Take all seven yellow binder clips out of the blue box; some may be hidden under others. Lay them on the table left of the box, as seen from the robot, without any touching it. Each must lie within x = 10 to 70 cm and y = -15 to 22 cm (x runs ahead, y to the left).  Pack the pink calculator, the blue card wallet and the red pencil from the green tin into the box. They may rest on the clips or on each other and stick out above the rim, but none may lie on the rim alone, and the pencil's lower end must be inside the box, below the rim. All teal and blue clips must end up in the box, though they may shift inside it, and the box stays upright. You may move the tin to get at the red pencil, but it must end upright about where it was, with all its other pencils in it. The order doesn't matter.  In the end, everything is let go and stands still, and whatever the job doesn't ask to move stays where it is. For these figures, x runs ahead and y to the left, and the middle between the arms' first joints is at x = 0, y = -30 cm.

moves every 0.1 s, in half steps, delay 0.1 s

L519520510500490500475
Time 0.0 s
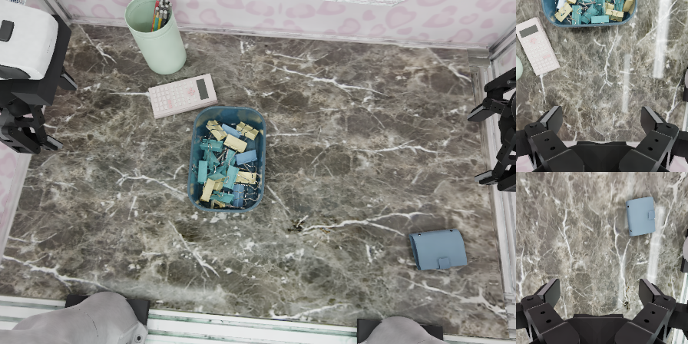C574 R577613292499600501494501400085e568529173 L427612304500600502492502400085e415528186

L538542521498480502475
L542548520498480502477
L556566525494476501491
L563578528492472501500
L565582530492470501500
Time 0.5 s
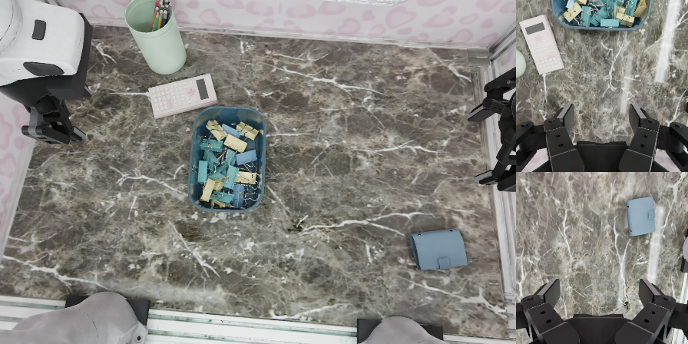C574 R577613292499600501494501400085e568529173 L432616307499600503502503400060e417527190

L567586532492468501500
L569586534492468499500
L567580534494468499500
L568578536492466499500
L570576538492466499500
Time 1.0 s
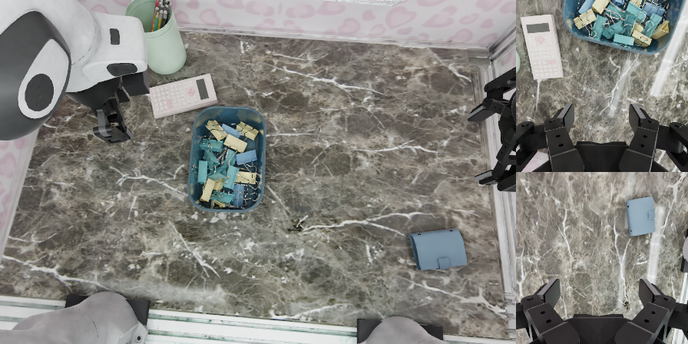C574 R577613292499600501494501400085e568529173 L443630312497600501521502402060e421523204

L570574540492466499500
L570576542492466499500
L570580542492466501500
L566578542492468501500
L564578542494468501500
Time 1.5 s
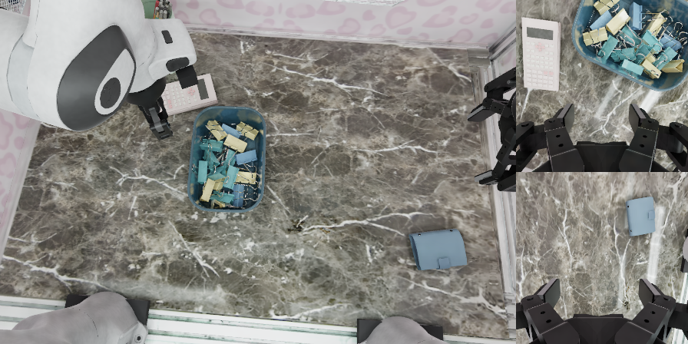C574 R577613292499600501494501400085e568529173 L455641318497600498540500408060e424521220

L556572541494472503500
L548566538494476503500
L539556533494480503500
L529544528496484502500
L524538524496486502500
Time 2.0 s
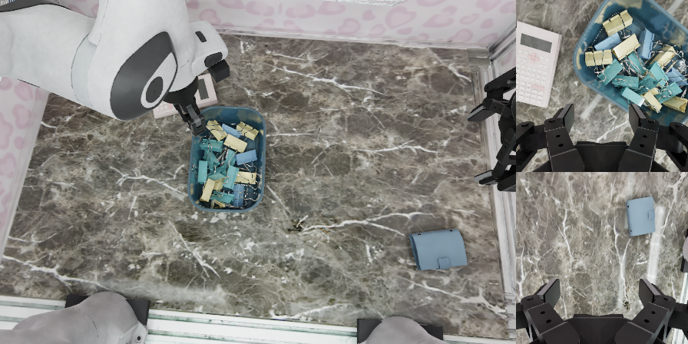C574 R577613292499600501494501400085e568529173 L465652323497600495554498416060e427522236

L522532520498488502500
L520530518498490502500
L520528516498492502500
L519528514498492502500
L519528514498492502500
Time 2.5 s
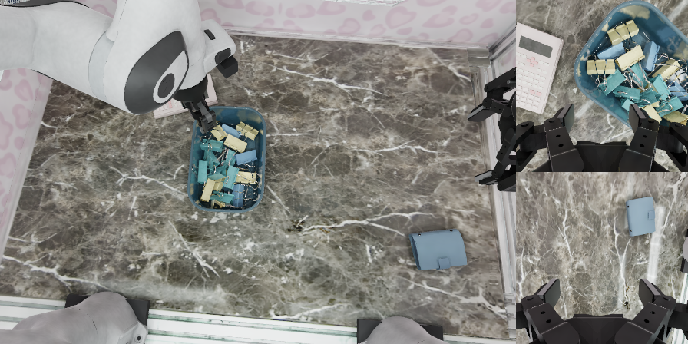C574 R577613292499600501494501400085e568529173 L467655325497600494560497420060e427524242

L521530512498492502500
L517526511498494502500
L515522509
L511518507
L509516507
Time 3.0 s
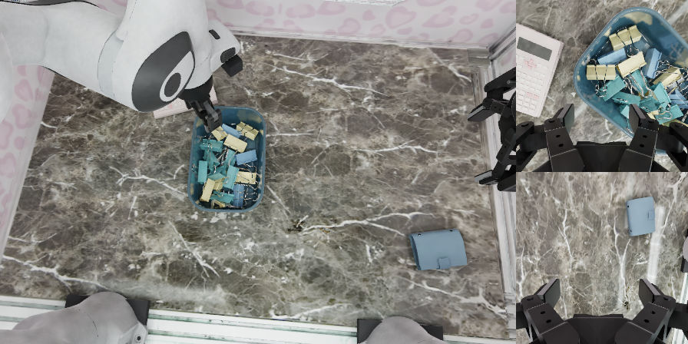C574 R577613292499600501494501400085e568529173 L469657326497600494562497422060e428525245

L509514505
L509514505
L508514503
L506510503
L504506502
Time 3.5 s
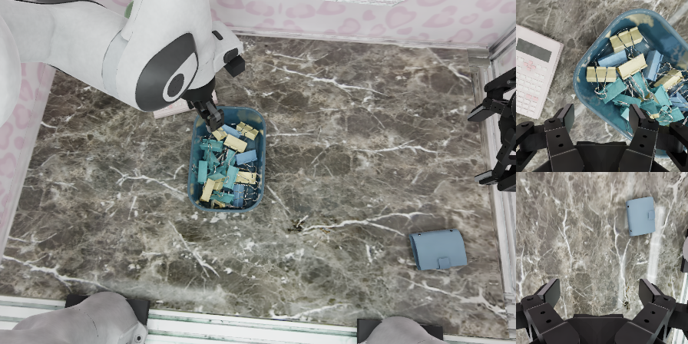C574 R577613292499600501494501400085e568529173 L470659327496600494563497422060e428525247

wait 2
L498496500
L498496498
L498496498
L498498498
L498498498
L498498498
L498498498
L498498498
L500508498504500498470
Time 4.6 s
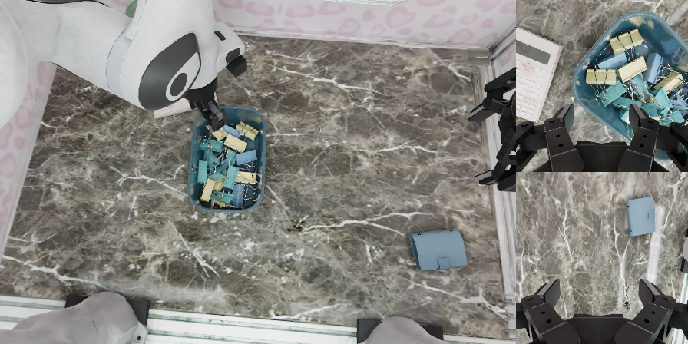C574 R577613292499600501494501400085e568529173 L471659327496600493563497422060e428526248

L502518500506500495470
L502528500507500493472
L502538496507500491486
L499546494503500492500
L499552494501500494500
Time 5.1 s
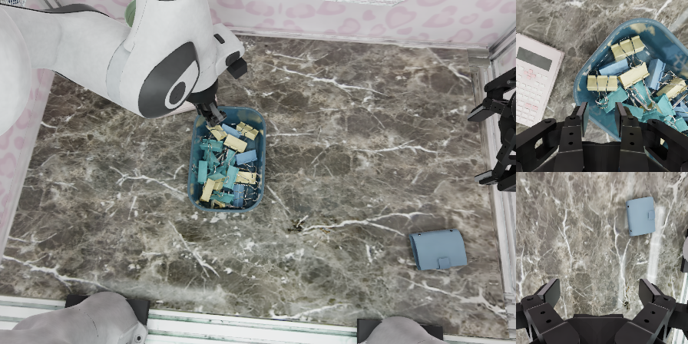C574 R577613292499600501494501400085e568529173 L472661328499600498563499422030e428526249

L497552494
L496548496
L494542499
L492532501
L492528501
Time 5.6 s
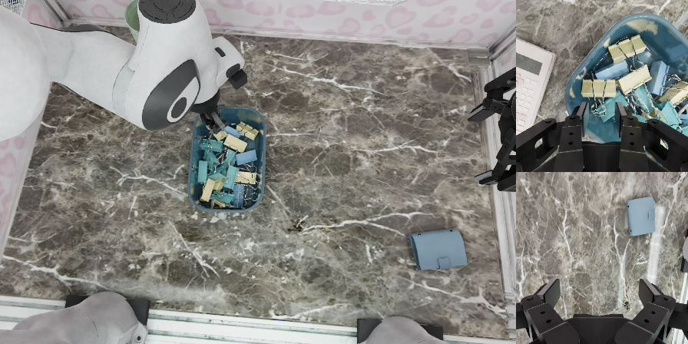C574 R577613292499600501494501400085e568529173 L472668327501600498562498422030e429528253

L492526501
L494528501
L494530499
L496528498
L496524498
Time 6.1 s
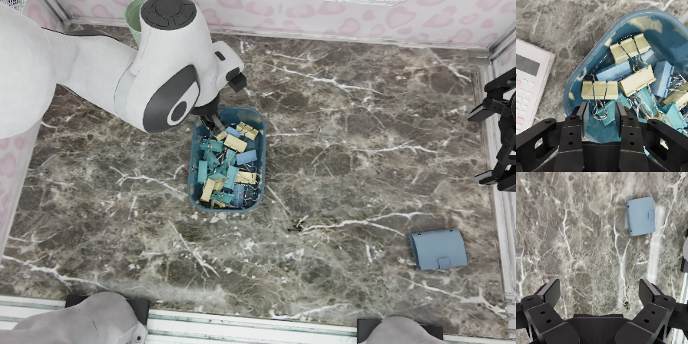C574 R577613292499600501494501400085e568529173 L472671327501600498562498422030e429529255

L496518498
L496514498
L494510501
L494510501
L494510499
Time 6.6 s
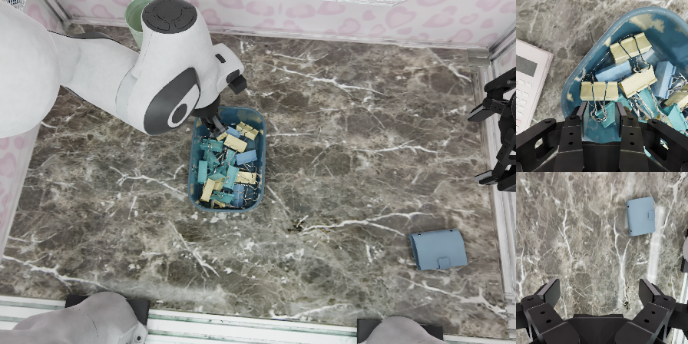C574 R577613292499600501494501400085e568529173 L472672327502600498563497422030e429529256

L496508498
L498506498
hold
hold
hold
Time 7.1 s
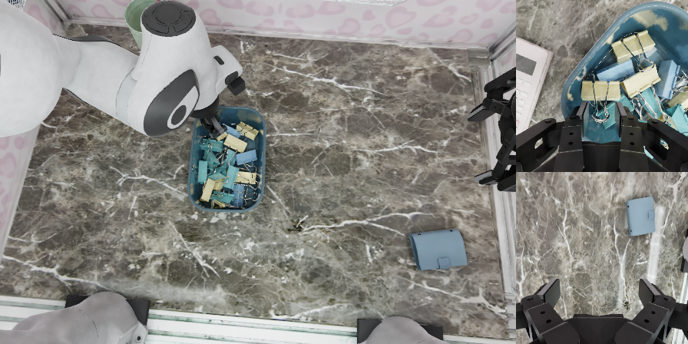C574 R577613292499600501494501400085e568529173 L471674327502600498563497422030e429530257

hold
L500498500500502500470
L500498500500502500470
L500498500500502500471
L500498500500500500484
L500498500500500500483
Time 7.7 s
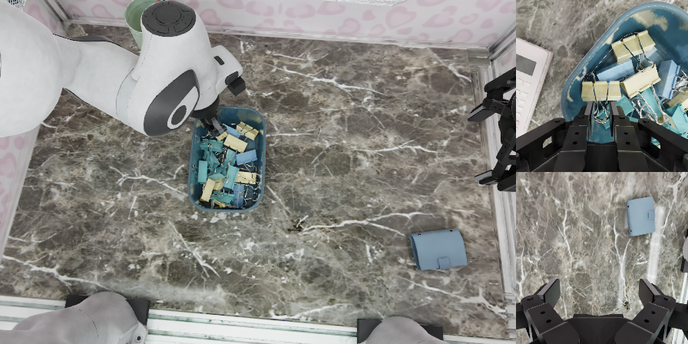C574 R577613292499600501494501400085e568529173 L471674327502600498563497422017e429530257

L500498500500500500483
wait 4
L500482500
L500466500
L500450500
L500436498
L501426492
L505420488
L510408477
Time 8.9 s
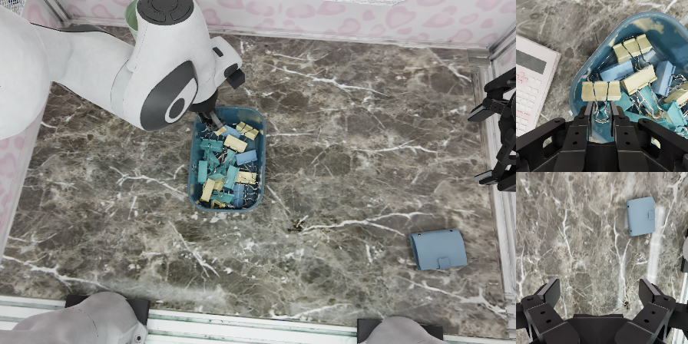C574 R577613292499600501494501400085e568529173 L471667328501600499563499422017e429527252

L515398468
L517400464
L515406465
L509434469
L506462475
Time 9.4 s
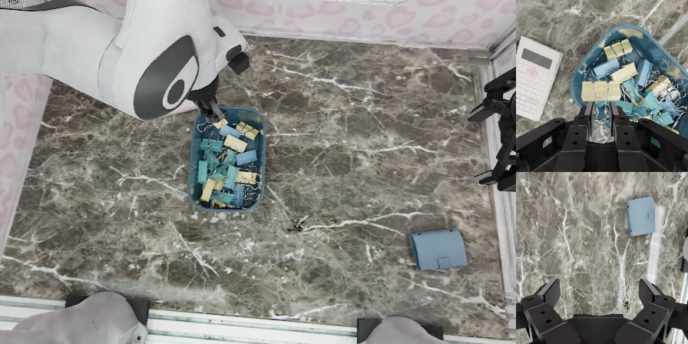C574 R577613292499600501494501400085e568529173 L474652325500600500563499422017e428523240

L502484480
L502496482496502496490
L502498482494502497490
L503498484496502496490
L501496488
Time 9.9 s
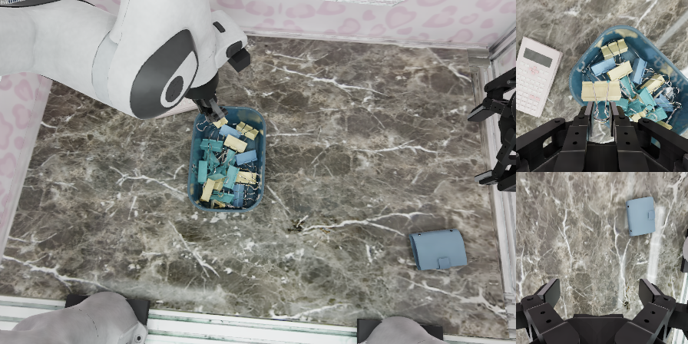C574 R577613292499600501494501400085e568529173 L474649324501600499563499422017e428522236

L499494492
L497494494
L496494498
L496496500
hold
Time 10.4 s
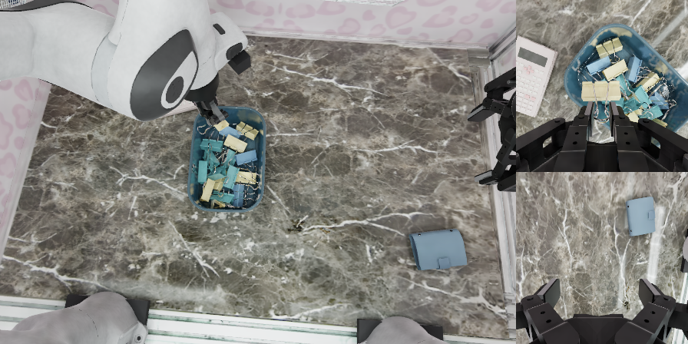C574 R577613292499600501494501400085e568529173 L474648323502600498562497422017e428522235

hold
hold
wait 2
L476502484496496500490
L451502468494492503490
L441500465494490503490
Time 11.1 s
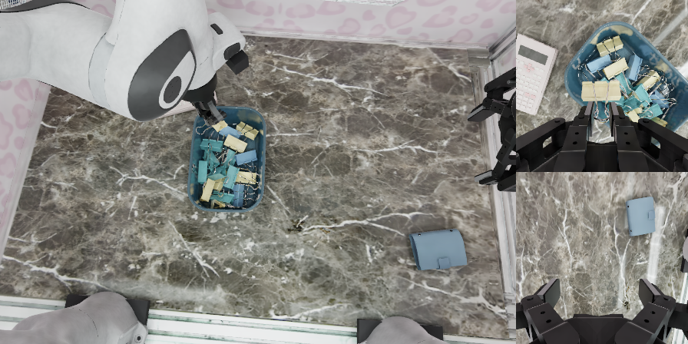C574 R577613292499600501494501400085e568529173 L473648322502600497563497422017e428522234

L428496458496488502490
L422492455496488502490
L415492449496486502490
L411494446496486504490
L411498446496484504490
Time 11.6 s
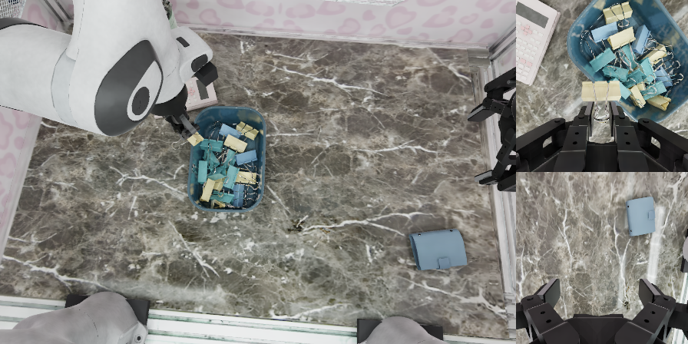C574 R577613292499600501494501400085e568529173 L460649314500600492569494428017e426521226

L413500446494484503490
L423522451496486502490
L434544460496490502490
L447560467498492500490
L466576483
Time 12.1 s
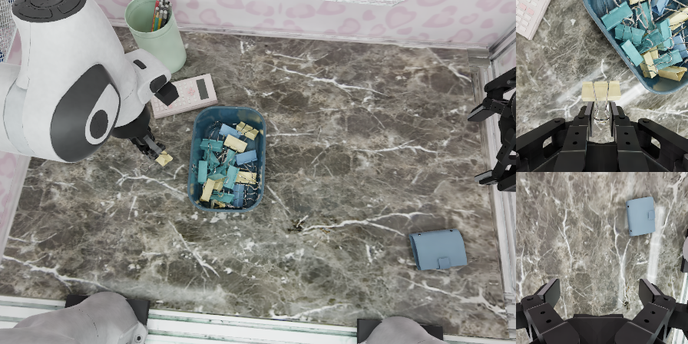C574 R577613292499600501494501400085e568529173 L445652304499599488575493434017e424521218

L482582496
L494582505
L501578510
L503564514
L503556516
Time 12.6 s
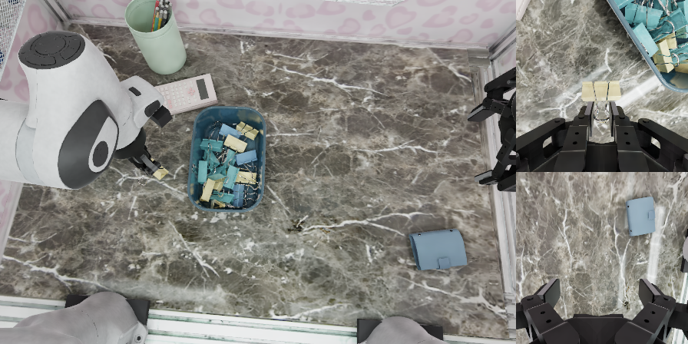C574 R577613292499600501494501400085e568529173 L441664300499599489577493436017e424521224

L504548518
L502542518
L502538518
L502538518
L501536516
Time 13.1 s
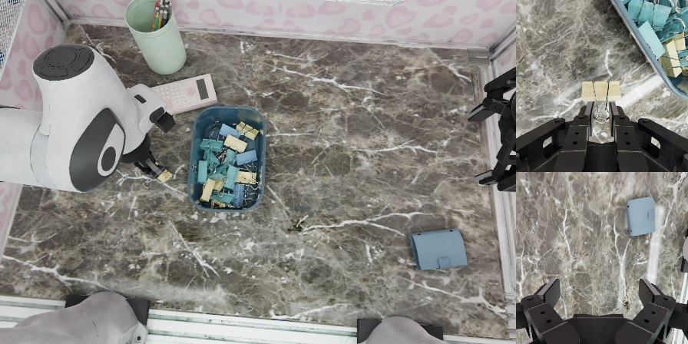C574 R577613292499600501494501400085e568529173 L441670300500599488577492436017e424521231

L501538516
L501534516
L501528516
L501524516
L502518518
